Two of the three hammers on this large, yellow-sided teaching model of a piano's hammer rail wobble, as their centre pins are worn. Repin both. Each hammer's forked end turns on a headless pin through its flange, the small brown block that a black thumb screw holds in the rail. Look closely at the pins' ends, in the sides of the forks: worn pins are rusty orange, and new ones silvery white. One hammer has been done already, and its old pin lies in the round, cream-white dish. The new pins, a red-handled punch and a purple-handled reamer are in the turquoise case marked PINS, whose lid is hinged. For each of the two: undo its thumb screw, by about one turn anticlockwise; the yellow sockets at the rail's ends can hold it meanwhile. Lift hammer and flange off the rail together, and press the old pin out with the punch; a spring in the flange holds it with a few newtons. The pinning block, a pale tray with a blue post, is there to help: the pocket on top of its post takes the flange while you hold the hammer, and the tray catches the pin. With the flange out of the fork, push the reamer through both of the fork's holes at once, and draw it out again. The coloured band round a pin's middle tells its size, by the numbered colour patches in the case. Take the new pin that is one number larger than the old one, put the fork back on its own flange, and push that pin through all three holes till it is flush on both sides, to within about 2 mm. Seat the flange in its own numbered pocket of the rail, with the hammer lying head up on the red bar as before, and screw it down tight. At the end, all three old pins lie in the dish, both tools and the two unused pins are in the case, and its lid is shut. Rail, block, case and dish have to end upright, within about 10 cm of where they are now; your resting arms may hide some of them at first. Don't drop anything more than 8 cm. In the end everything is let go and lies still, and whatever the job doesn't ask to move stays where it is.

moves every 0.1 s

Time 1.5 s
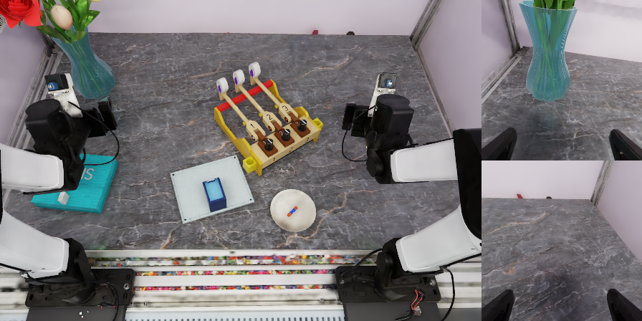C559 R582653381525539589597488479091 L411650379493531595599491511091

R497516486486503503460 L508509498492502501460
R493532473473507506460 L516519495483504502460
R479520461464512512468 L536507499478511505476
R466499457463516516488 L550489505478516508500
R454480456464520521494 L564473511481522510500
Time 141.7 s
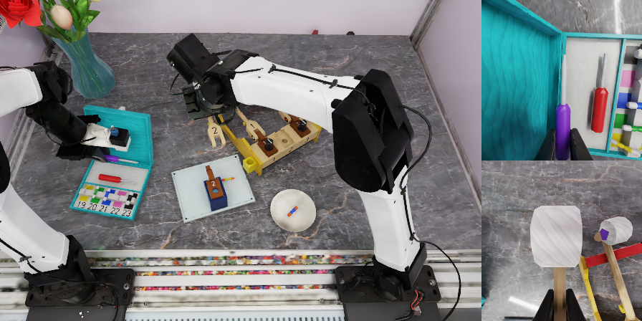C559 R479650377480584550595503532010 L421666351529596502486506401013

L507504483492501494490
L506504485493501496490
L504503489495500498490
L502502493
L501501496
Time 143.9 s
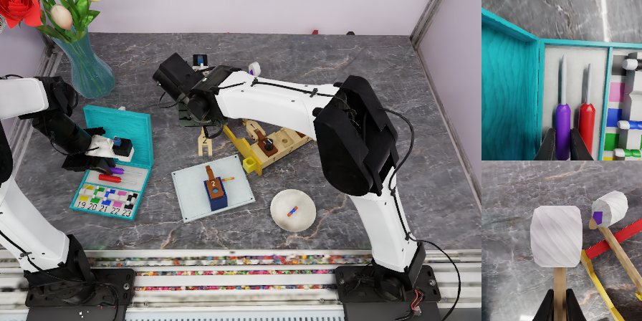C559 R478654376491582557600505508010 L423673346534594494485499401013

R507527497498502495491 L498501504
R507526497498501494491 L498501503
R506525497498501495491 L499501502
R506525497499501495491
R506524497499501495491
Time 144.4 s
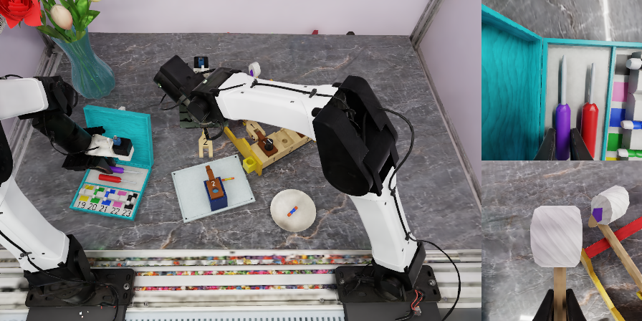C559 R479656375492582556600504508010 L423673347534594495485500401013

R505522498499501495491
R503514500499501496491
R501506500
hold
R500496500
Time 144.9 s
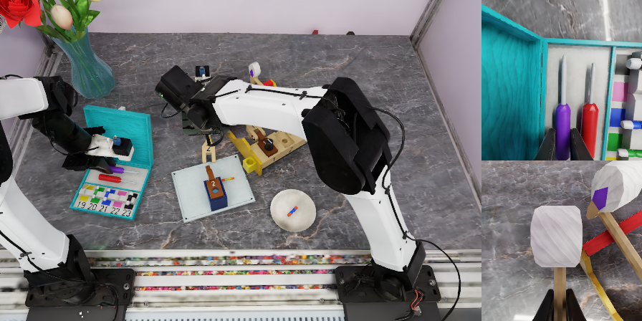C559 R480662375496583555600500507010 L423673347534594495485500401013

R499497500
R499497499
R499497499
R499497500
R500497500
R500497500
R499497501
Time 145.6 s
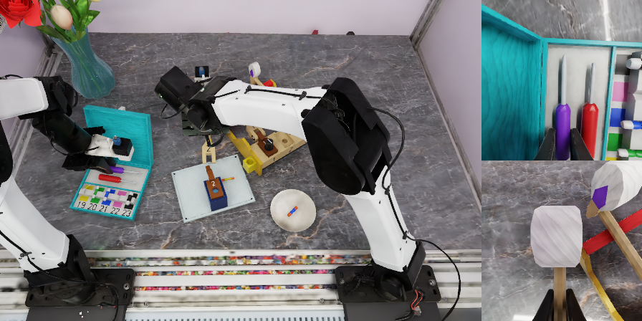C559 R480662374497583555600499507010 L423673347534594495485500401013

R499497501
R499497501
hold
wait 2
L499500501501500501514
L499500501501500501508
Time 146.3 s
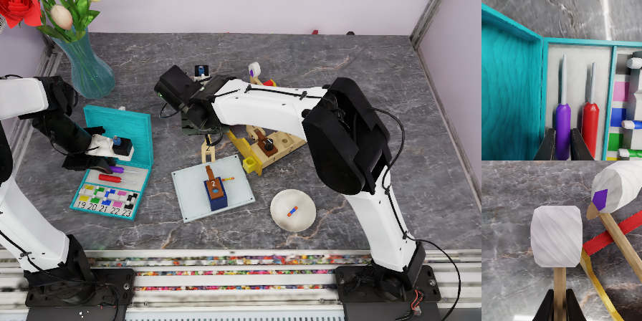C559 R480661375496583555600500507010 L423673348534594496485501401018

L499500500500500501506
L501497497
L502496496
L502496496
L502496496
L503488494
L503481492497499499500
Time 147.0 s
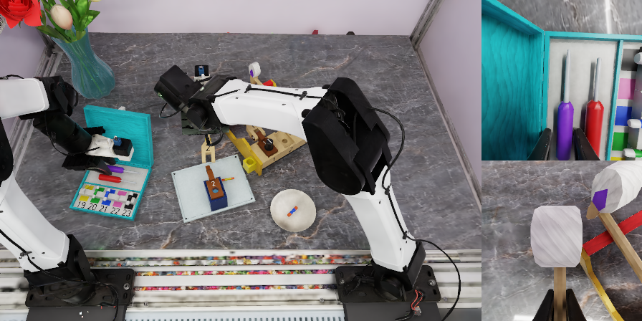C559 R480661375496583555600500507010 L422673347533594495485500401021

L501475495499492500500
L498472499502485502500
L495478497504472504500
L493485492504461504500
L492493483502453502500
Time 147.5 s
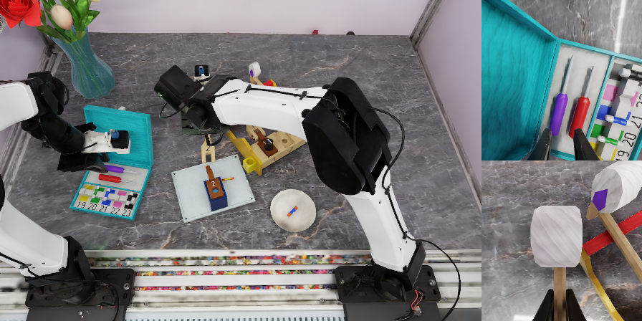C559 R480661375496583555600500507010 L422666344530595506510504401021

L490495484503449501500
L490495486505447498500
L490495486506446497500
L489495486506446494500
L489495486507446493500
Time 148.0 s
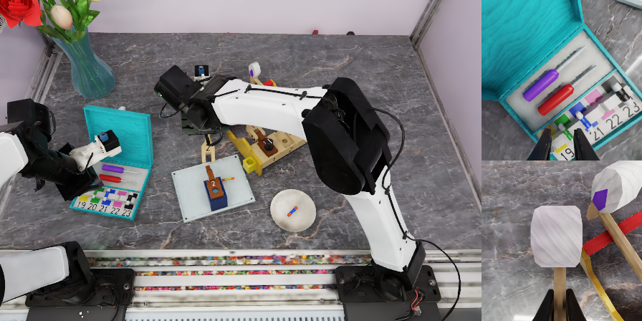C559 R480661375496583555600500507010 L420665334521594526566506425021

L490496486508447491500
L491497485509449490500
L490499490510457490500
L490501495510464491500
L492507498507475493500
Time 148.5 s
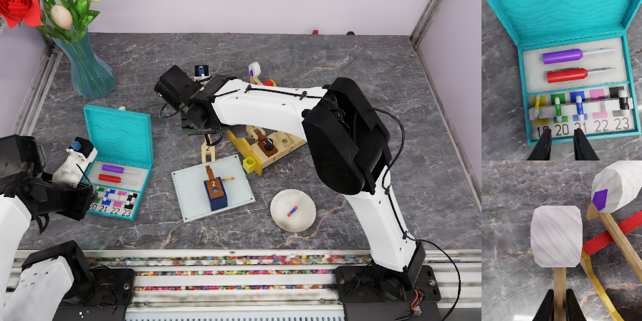C559 R480661375496583555600500507010 L418665326511588545595503470021

L495511500505483495500
L495508503503490498500
L495501507504494500500
L494496510505496501500
L494495510505497502500
